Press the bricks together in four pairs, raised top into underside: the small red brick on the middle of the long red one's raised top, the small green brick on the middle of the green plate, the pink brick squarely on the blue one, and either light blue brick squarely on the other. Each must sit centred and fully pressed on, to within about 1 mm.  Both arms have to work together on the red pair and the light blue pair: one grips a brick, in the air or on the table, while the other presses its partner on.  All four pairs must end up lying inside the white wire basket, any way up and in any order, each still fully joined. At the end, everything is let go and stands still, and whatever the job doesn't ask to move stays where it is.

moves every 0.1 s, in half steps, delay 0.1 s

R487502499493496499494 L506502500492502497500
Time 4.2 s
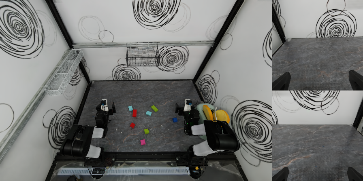C550 R593691374500520598600501500092 L440686374495515599600503504092

R475506497486492494494 L510504499484502493500
R452506497476486490492 L520504497472504489500
R436504499469480486495 L528500500465506484500
R431510499463478483492 L531510500456506482500
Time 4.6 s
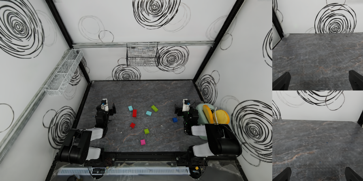C550 R586691374493528596600498507082 L442685373497524597600500503092

R434526493456478482494 L533530493446504480500
R436538487450478479492 L533544487439504482500
R438540483450476476494 L534542483439502482500
R439532482453476476492 L531534480441500483500
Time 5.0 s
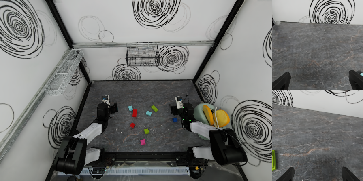C550 R575693374484547587597492522072 L447688374502546589600492502092

R438528480456474476494 L533530479443498483500
R438530480456474476492 L533534479441496483500
R439534479456474473494 L533536476439494484500
R441534477456472473492 L531532475439492487500
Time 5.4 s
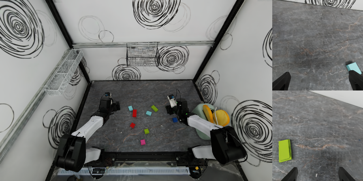C550 R563695373478564574592488538062 L452690373505567574599486506092

R442530479459472473494 L530528473441492489500
R443526477459472473492 L528526472442490490500
R443526477460470472494 L527526470442488493500
R443524475460468472495 L528524469441486494500
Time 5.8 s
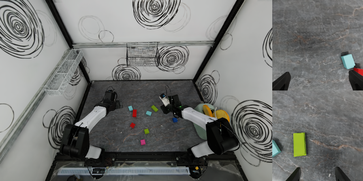C550 R553698373477579557583486553052 L457693373506584554598484513092

R445524473460468472500 L528522469442486496500
R446524472462468470500 L527520467442484499500
R446522472463468472500 L524518465441482500500
R449522469462468470500 L524518462441482503500
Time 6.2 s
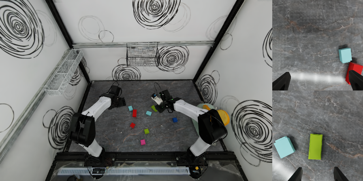C550 R542700372479589540571486569050 L462695373505595532597487522092

R452522469462466470500 L523516460441480506500
R453522467462466470500 L517514458446482506500
R459522465463468472500 L511510458455484506500
R476518465470476476500 L501506459466488506500
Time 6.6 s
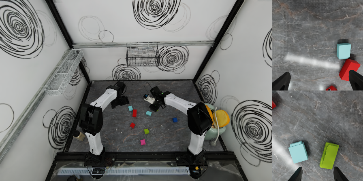C550 R532702372484596524558489581050 L467697372503599510595494531092

R486520466472478477500 L497500466476492504500
R492518469475480477500 L496498473483494503500
R489518475477480480500 L497498480489496503500
R490518473479482482500 L499500484490496501500
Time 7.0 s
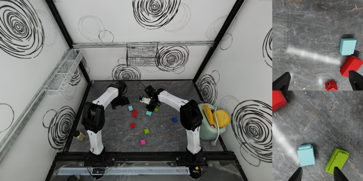C550 R527705371490599514549493587050 L467697369502600504594497534092

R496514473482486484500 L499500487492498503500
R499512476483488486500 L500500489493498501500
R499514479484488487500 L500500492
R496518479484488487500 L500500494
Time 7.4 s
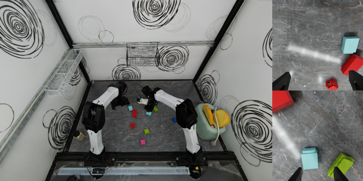C550 R526706371494599508544495590050 L467697368501600501594499535092

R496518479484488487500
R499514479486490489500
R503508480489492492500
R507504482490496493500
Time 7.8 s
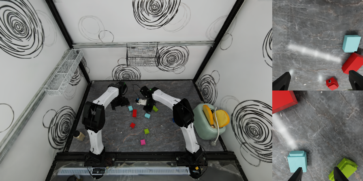C550 R524708370496600505540497592050 L467697367501600500593499535092

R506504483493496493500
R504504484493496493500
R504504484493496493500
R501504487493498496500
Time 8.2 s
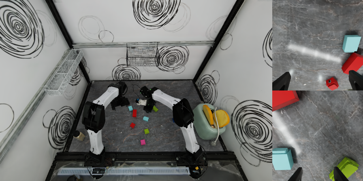C550 R525708369498600504539498592050 L467697367501600500593499535092

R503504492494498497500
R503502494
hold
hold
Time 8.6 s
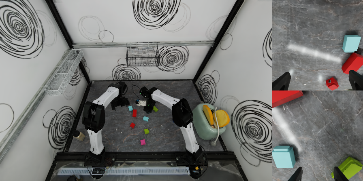C550 R525709368500600501538499592050 L467697367501600500593499535092

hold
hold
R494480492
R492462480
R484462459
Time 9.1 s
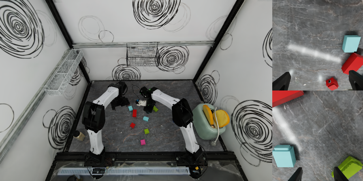C550 R525708367500600501538500593050 L467697367501600500593499535092

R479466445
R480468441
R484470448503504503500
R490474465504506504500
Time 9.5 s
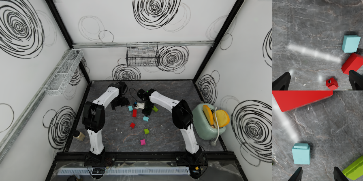C550 R521706359501600499535500594050 L467697368501600500593499535092

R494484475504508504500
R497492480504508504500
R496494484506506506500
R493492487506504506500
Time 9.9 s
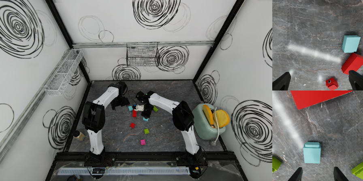C550 R520707355502600498536501593050 L467697368501600500593499535092

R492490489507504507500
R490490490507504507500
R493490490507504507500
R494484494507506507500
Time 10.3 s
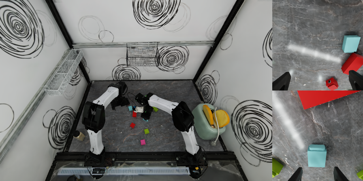C550 R520709353502600498535501594050 L467697368501600500593499535092

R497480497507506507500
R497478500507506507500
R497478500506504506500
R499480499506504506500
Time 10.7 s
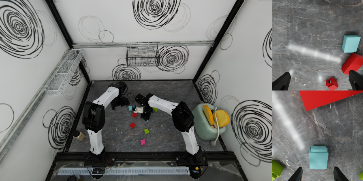C550 R519710353502600499536500593050 L467697368501600500593499535092

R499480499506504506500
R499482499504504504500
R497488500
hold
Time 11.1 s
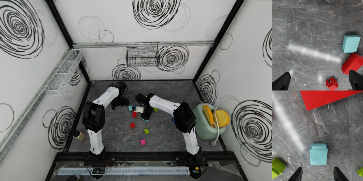C550 R519707353500600501537499593050 L467697368501600500593499535092

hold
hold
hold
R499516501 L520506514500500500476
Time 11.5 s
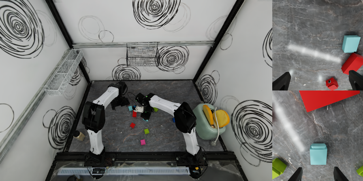C550 R519707353499600501538499593050 L467697368501600500593499535092

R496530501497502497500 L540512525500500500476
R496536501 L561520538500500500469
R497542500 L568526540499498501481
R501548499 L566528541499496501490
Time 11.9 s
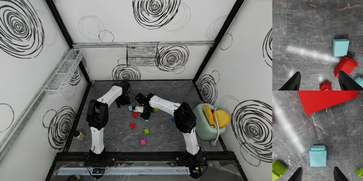C550 R518708353498600503539498592050 L476700374501600501595498533051

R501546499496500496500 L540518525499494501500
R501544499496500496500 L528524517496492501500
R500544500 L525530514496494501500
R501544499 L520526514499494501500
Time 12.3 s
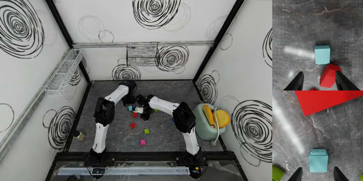C550 R518711353498600503539498592050 L484704379501600501594498533051

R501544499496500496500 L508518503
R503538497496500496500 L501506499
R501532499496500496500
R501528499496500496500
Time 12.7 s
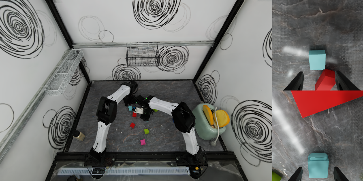C550 R518713353498600503539498592050 L485707379501600500594499534051

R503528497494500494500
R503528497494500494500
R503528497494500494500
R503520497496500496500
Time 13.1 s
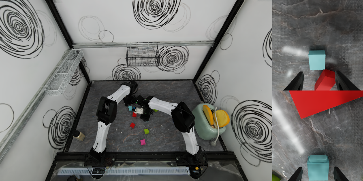C550 R518715353500600501539499592050 L485707379501600500594499535051

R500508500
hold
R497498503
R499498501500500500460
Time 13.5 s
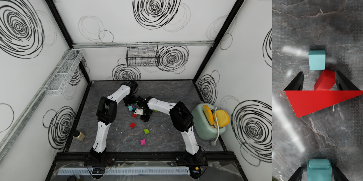C550 R519717353501600500539500592050 L485707379501600500594499535051

R499498501501500501460
R497498503501500501469
R499498501500500500470
R499476501501498504470
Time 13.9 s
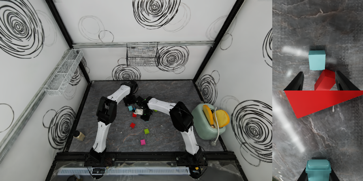C550 R519717353500600500539499592030 L485707379501600500594499535051

R499454501501496507490
R500442497503490520490
R500432497507484533490
R501432496511480542490
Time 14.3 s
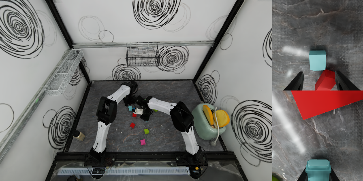C550 R518713352495600500536502593030 L485707379501600500594499535051

R501440501514478548490
R496450507518476549490
R492458506521472549490
R486456508524470549490
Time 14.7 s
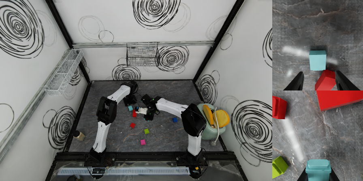C550 R520707350476597503527504596030 L485707379501600500594499535051

R483452508528470551490
R484448510531470551490
R486448508533470549490
R484446507535470549490
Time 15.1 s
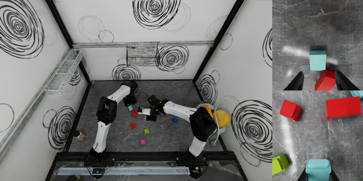C550 R520704349456589508515499599030 L485707379501600500594499535051

R484446507538470547490
R487448504540470545490
R487446504542470545490
R489446506544470544490
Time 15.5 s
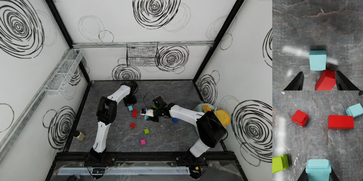C550 R520700348439578512504488599030 L485707379501600500594499535051

R490444504545470542490
R490442504548470542490
R493442501550470541490
R493442499552470538490
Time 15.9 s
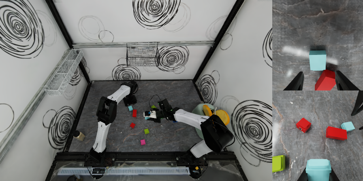C550 R520697347425565515496472596030 L485707379501600500594499535051

R493440499554470537490
R494440497555472535490
R497440497555472535490
R500442494557472534490
